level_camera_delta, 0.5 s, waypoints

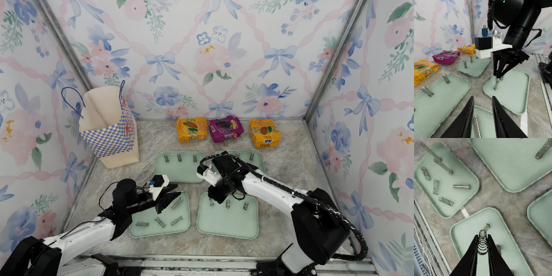R -7 779 366, -47 87 13, 56 18 81, 17. L -140 725 358, 86 25 45, 47 -1 -88, 30. Camera 878, -3 76 64, 100 3 0

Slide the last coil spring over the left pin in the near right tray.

R500505495519465494483 L500500500500500500501
